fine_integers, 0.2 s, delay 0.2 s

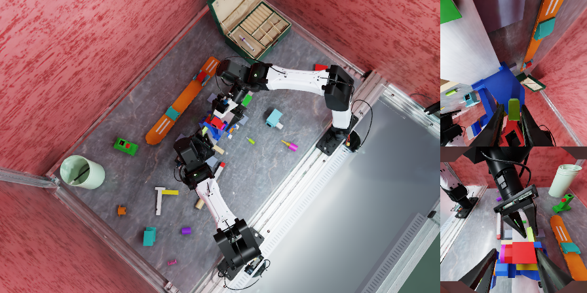R 353 5 182, -7 87 -49, 100 7 -3, 59. L 383 69 137, 41 -68 -61, 86 7 51, 25. Camera 149 255 1323, 13 -16 -98, -77 -64 0
35309,534,18205,-15189,-15951,-8583,5863,38330,6906,13702,16886,14572,-1785,2467

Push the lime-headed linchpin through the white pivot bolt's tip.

35558,467,18490,-15173,-16021,-8758,5920,38319,6910,13721,16895,14589,-1797,2514
